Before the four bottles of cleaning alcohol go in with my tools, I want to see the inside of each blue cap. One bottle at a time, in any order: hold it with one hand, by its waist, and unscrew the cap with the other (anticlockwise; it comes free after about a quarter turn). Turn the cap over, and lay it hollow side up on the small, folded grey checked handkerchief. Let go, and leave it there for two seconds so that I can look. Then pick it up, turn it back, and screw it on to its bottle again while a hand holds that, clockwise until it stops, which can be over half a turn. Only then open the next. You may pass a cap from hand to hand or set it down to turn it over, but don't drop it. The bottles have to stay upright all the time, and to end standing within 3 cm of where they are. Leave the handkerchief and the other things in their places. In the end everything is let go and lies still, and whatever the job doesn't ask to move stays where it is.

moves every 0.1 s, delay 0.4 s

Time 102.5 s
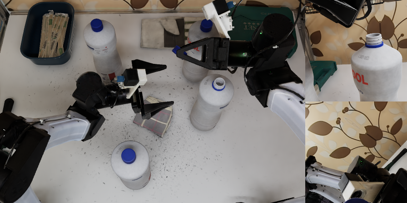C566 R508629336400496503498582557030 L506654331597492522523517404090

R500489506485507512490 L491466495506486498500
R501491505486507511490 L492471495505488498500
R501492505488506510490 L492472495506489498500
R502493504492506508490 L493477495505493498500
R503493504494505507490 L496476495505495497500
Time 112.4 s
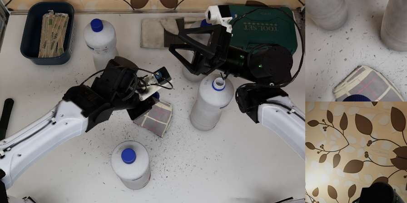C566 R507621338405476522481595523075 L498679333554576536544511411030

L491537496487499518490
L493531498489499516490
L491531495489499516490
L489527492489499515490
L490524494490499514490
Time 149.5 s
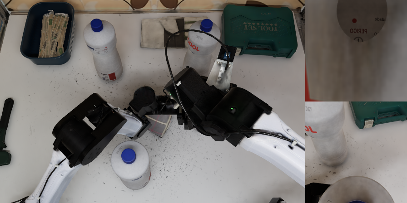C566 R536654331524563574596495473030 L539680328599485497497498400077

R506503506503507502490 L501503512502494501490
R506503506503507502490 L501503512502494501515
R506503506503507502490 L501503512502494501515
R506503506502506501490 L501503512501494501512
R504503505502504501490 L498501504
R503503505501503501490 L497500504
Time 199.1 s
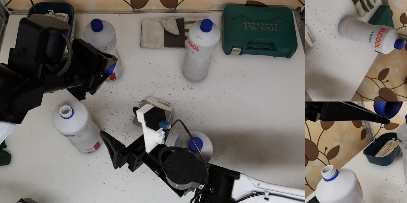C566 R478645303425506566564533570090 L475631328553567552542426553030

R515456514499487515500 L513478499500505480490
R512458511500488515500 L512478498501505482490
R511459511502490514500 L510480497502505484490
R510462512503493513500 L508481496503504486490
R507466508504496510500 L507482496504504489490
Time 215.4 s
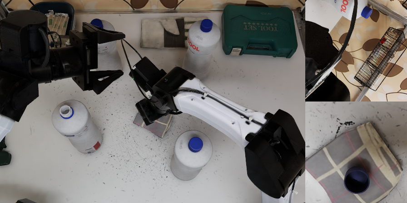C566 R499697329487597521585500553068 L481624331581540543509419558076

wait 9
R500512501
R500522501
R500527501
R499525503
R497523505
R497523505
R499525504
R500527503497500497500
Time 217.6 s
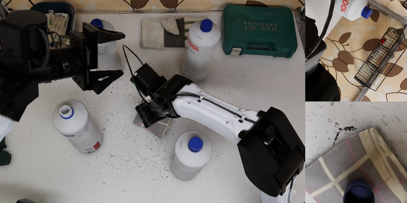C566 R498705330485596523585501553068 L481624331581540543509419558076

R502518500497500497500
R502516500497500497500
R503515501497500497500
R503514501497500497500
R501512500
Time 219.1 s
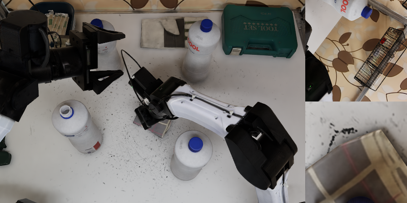C566 R498711331487597521585500553068 L481624331581540543509419558076

hold
R500500499500500500460
R500500499500500500460
R500500499500500500464
R500500499500500500483
R500500499500500500484
R500500499500500500485
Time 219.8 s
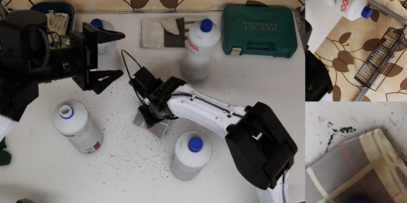C566 R498711331488597520585500553040 L481624331581540543509419558076

R500500499500500500485
R500488500
R500475500
R500462501502500505490
R498451503505499511490
R499444503508498518490
R498440503510498522490
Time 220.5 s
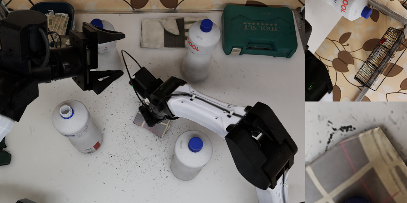C566 R499711330489597519585499553030 L481624331581540543509419558076

R496441504511497526490
R492442506511497528490
R490442508512496530490
R488440508513495531490
R487438508513495531490
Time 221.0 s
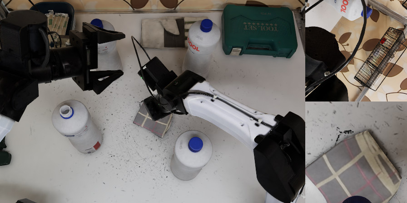C566 R500694331473593527584509553030 L481624331581540543509419558076

R486435508514495531490
R486433508515495532490
R487433506515495532490
R487432505514495533490
R487430505514495533490
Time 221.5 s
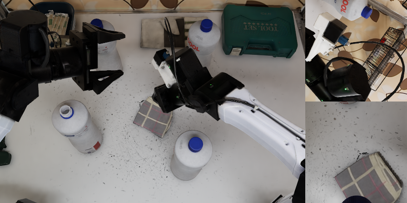C566 R499676334446576535577529556030 L481624331581540543509419558076

R487430504515495534490
R487430502515495534490
R487430500516495534490
R487428499516495534490
R487429497517496534490
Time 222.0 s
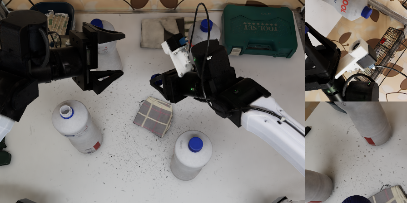C566 R497659337424550541564546562030 L481624331581540543509419558076

R487429495517496533490
R486433492516496530490
R484436490515496527490
R486452488512496520490
R491469490508497513490
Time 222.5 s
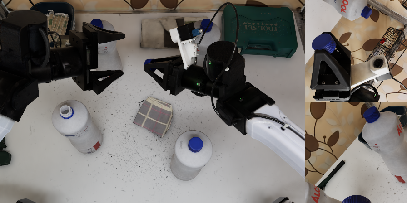C566 R493645339412521544547556568030 L481624331581540543509419558076

R497482494505498508490
R498487496503499506490
R498490496502499505490
R498492496502499504490
R498494496502499503490
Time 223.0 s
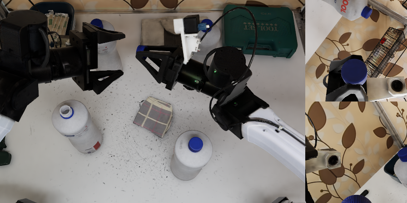C566 R489630337410495542532557576030 L481624331581540543509419558076

R499495497
R499497498
hold
hold
hold
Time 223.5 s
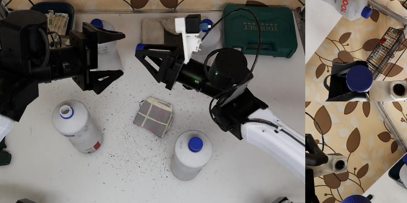C566 R488628336410490541529557577030 L481624331581540543509419558076

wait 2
R492498497
R485496494
R485495494
R486494497
R489491500
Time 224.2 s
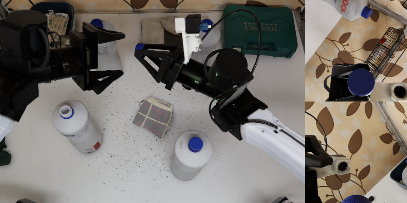C566 R488627336410490541529557577030 L481624331581540543509419558076

R488490499
R491491500
R493492501
R494493501
R492492500
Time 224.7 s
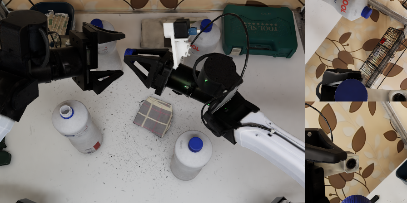C566 R482627332409490540528558577030 L481624331581540543509419558076

R493492500
R493492501
R494492501
R495493501
R497493501
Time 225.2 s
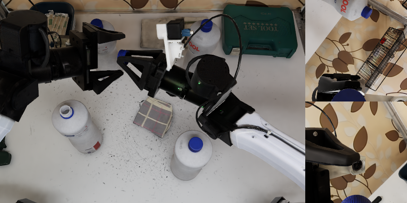C566 R479626331409490541528558576030 L481624331581540543509419558076

R499494502
R499494502
R499493502
R499493502
R499494501
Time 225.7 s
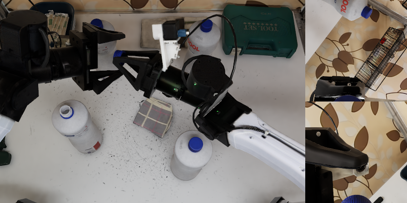C566 R478625331409490541528558576030 L481624331581540543509419558076

R499498501
hold
hold
hold
L500500500500500500460
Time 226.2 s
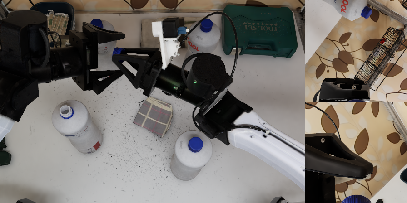C566 R477623331410490541529557577029 L481624331581540543509419558076

L500500500500500500460
L500500500500500500460
L500500500500500500477
L500500500500500500484
L500499500500499500484
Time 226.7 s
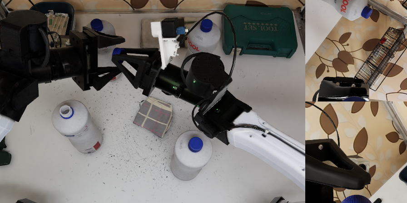C566 R477624331409490541529557577030 L481624331581540543509419558037

L500500500500499500484
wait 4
R500500499500500500540
R500500499500500500540
R500500499500500500540
R501500499500500500522
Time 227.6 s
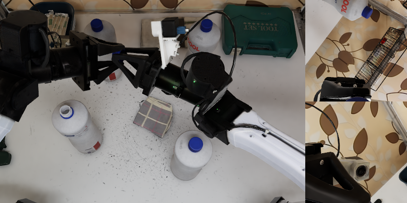C566 R477624331410490542529557577029 L481624331581540543510419558030

R501500500500500500515
R501500500500500500505
L500498499
hold
hold
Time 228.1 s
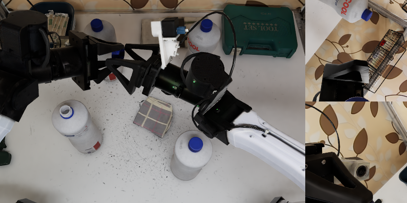C566 R477624331410490542529557577089 L481625331580541544509420559030

R515498496
R529497491
R533498483501502499500 L498500496504501507490
R531497480502504498500 L496502493508501515490
R518504476503506495500 L492503489511501522490
R509514476502508492500 L489504486512501525490
R499524475502511490500 L484510484512499528490
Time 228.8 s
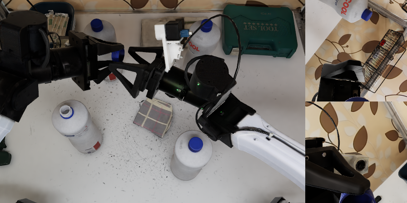C566 R483624329410491542530557576090 L481625331580541544509419558030

R495528476502514489500 L481514481512499529490
R493531478503517488500 L478516480512498530490
R492532481505519488500 L475516481512498530490
R499523492504517491500 L479512488509497522490
R499522495505518491500 L479513489508497522490
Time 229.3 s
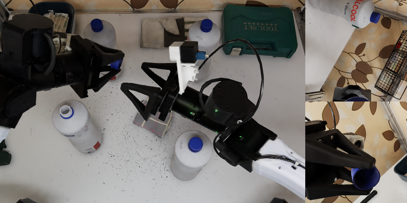C566 R485627316411494546537551578090 L480625325569554548533417545030

R497522494506519492500 L479516488508497523490
R495523492505516492500 L482517489506498521490
R492529492505516492500 L479519487507497522490
R493529494506518492500 L478520487508496523490
R493525493506516494500 L480519488507497522490
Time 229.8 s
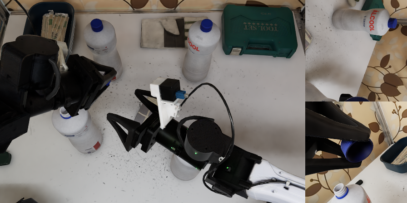C566 R480635308418500557552541575090 L475627318555562555552422535030

R492527492506516494500 L478517489507496522490
R493526494507517494500 L476517490508495524490
R493524494506515495500 L477518490507495523490
R492526493507515495500 L476518489508495524490
R491525493507516496500 L473518490509495525490
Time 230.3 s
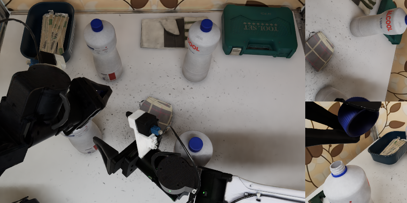C566 R474647300426505567565529570090 L472630310543566561568432526030

R492521494507515497500 L475517491508495523490
R489520493507515497500 L473516493509494524490
R488517494508515499500 L471515493511494525490
R490512496506513500500 L474513494509494522490
R490518496506513499500 L472513495511493524490
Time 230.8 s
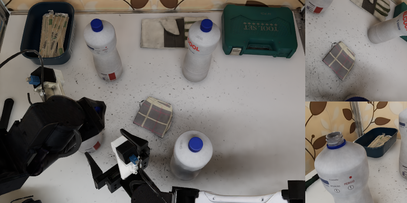C566 R468661294436507576576516563090 L468634304529568567582446520030

R490517498506513499500 L472511497512493524490
R490515498506511499500 L474510497510493522490
R492517499505510498500 L473508501510492522490
R494512501505509499500 L475505503511492521490
R492510502504508500500 L477507503510493522490
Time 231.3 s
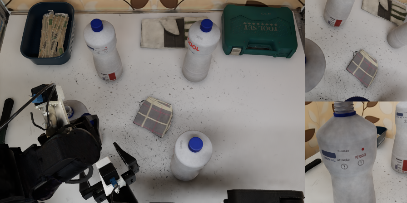C566 R462671290446503584584506553090 L464638299514566574592464514030

R494511501504506499500 L480506503509494520490
R495510502503505499500 L481503505509494518490
R496508503503504499500 L482502506508494517490
R495507503502504500500 L483501507508494517490
R495507504502504499500 L484501507507494517490
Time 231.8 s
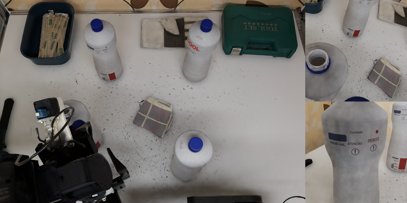C566 R457678290455498589589499545090 L459642297498560580597482515030

R495508505502504499500 L484501506507494517490
R496510506502503499500 L485500506507495516490
R498509505501503499500 L486500505506496514490
R500507505 L488498504505497512490
R501504504 L490498503505498510490
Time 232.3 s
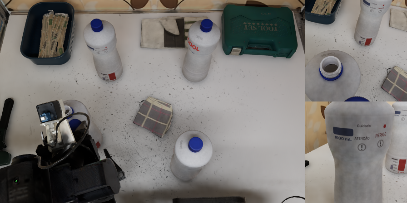C566 R455679290457496590590498543090 L457642298490555583598490519030

R501504504 L491498503504498510490
R501505504 L491498503504498510490
R501505504 L491498502504498510490
R501505503 L492499502503499508490
R500505502 L494499501502499505490
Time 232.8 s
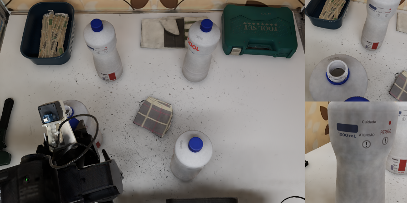C566 R454680290458494591591497542090 L455643299485553584598494521030

R500503502 L496499500501500503490
L498499500
hold
hold
hold
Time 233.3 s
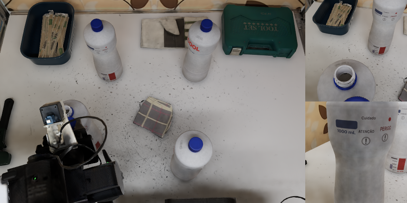C566 R454681290459495591591497541090 L453643299480549585597501523030

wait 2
R496500514502500500500
R492500529503500501500
R490500537504500501500
R487498536505498501500
R485496528505496502500
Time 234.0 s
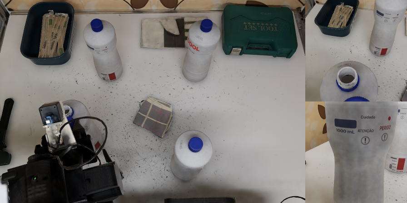C566 R454681291460495591592497540090 L453642299479548585597502523030

R484495521505495502500
R486496513505495501500
R488496510504496500500
R490497510504496500500
R491497509503497501500
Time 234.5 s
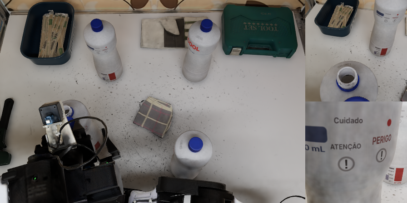C566 R451682307464491593593497536090 L453642299479548585597502523030

R492497507503497501500
R493498505502497500500
R493498505502497500500
R493498506502497500500
R493499506502497500500
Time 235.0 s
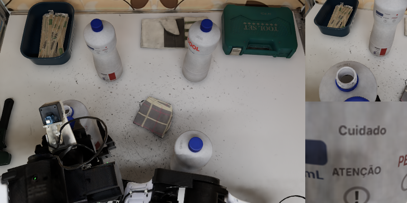C566 R447682312462487592593497538090 L453642299479548585597501523030

R494500503502497499500
R495500499502498499500
R496500497
R496499497
R497499497
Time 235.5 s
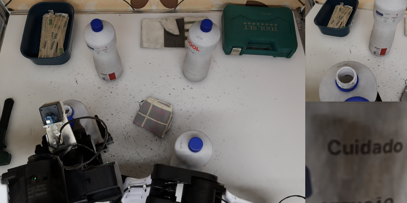C566 R446681315462485591592498538090 L453642299479548585597502523030

R497498497
R497499497
R498499498
hold
hold
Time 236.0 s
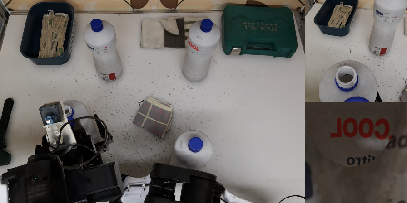C566 R446682315462485591592497538090 L453642299479549585597501523030

hold
hold
R500500500500500500470
R500500500500500500470
R501501501499500500483
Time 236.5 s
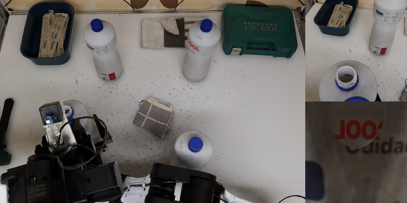C566 R445681315461484591592496539090 L453642299480549585597501523030

R502501501499501500483
R502501501499501500484
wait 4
L495501511496493499490
L489502521493486498490
L488504527491482497490
L494505526491485496490
L500504517494492496490
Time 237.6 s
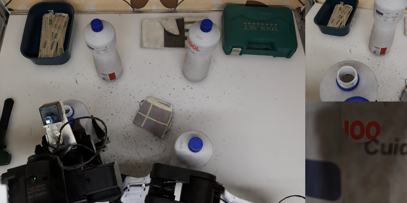C566 R445681315460484590591496540077 L453643299479549585597501523030

L501505512496494496490
L502506510497495496490
L502508509496496496490
L503509507496498496490
L504509505497499497490
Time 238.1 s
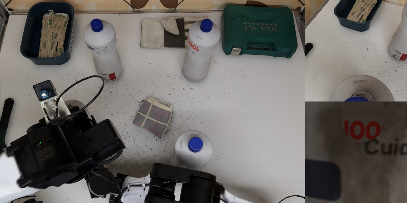C566 R445681315460484590591496540077 L447645307464557574591503542030

L503510504
L502511503
L501511503
L501511502
L501512501
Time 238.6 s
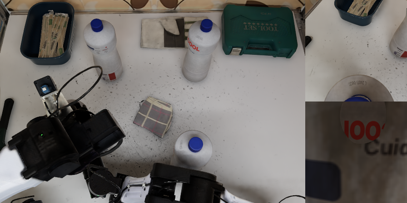C566 R445681315460484590591496540077 L447648309463561570589502545030

L501508500
L500505500
L500504500
L500504500
L500504500
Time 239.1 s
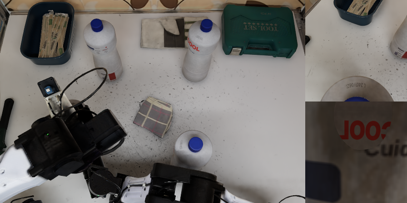C566 R445681315460484590591496540077 L447651310463560571589502545030

L500503500
L500503500
L500503500
L501503499
L501503499
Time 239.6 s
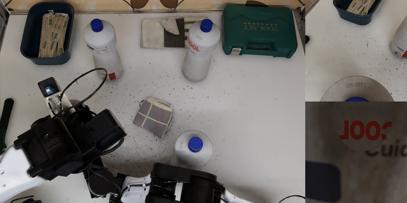C566 R445681315460484590591496540077 L447651311463560571589501545030

L501503499
L501503499
L501503499
L500506499
L500509500
R500499500500499500490 L500509501499508500490
R500498500500497500490 L500509502499515500490
R500497500500496500490 L501509502498519501490
R500496498500495501490 L502509501496520503490
R500495498501496501490 L502510501496521506490
